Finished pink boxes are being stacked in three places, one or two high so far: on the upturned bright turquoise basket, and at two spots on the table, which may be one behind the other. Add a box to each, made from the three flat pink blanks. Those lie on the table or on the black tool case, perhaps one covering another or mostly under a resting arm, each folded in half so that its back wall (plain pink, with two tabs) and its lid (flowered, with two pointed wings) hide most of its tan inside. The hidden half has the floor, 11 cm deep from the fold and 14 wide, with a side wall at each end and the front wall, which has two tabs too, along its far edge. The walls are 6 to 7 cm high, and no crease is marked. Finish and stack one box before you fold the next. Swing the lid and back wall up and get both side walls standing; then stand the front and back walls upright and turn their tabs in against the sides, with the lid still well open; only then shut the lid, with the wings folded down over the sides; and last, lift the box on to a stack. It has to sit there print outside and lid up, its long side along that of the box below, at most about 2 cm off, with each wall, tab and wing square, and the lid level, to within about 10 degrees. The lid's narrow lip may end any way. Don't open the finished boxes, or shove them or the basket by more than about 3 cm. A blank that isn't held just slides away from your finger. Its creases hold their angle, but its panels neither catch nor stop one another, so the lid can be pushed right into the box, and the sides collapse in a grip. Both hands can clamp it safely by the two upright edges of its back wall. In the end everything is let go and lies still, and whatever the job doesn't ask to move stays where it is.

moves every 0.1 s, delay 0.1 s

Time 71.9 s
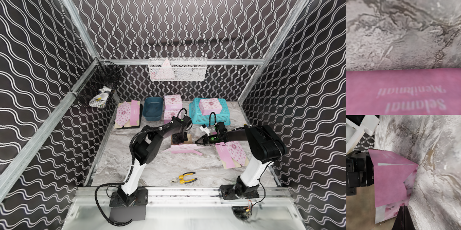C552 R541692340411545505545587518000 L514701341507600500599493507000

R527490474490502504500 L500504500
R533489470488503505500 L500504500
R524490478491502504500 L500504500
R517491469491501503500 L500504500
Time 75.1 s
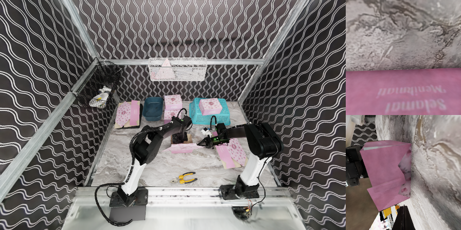C552 R544692332409540494540592499000 L514701341507600500599493507000

R510475465503509506500 L500504500
R505476472503508506500 L500504500
R503472475502508507500 L500504500
R501468475501507508500 L500504500
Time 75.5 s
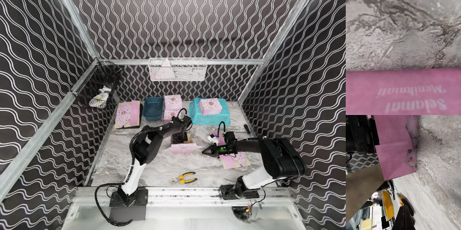C552 R547686318407536503536593498000 L514701341507600500599493507000

R500470479500506508500 L500504500
R497463487499504509500 L500504500
R495459494497502509500 L500504500
R494458497497501509500 L500504500
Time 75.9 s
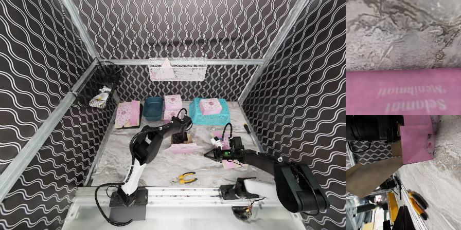C552 R547677312405529509529596499000 L514701341507600500599493507000

R495472503496501506500 L500504500
R497486509496500504500 L500504500
R500494512497499502500 L500504500
R503494515500498501500 L500504500
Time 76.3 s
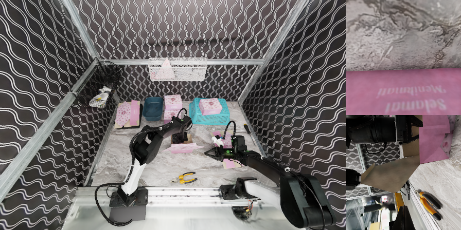C552 R547672312403524510524597495000 L514701341507600500599493507000

R503490518503496501500 L500504500
R502490520504494501500 L500504500
R498492520504492501500 L500504500
R495493520503492501500 L500504500
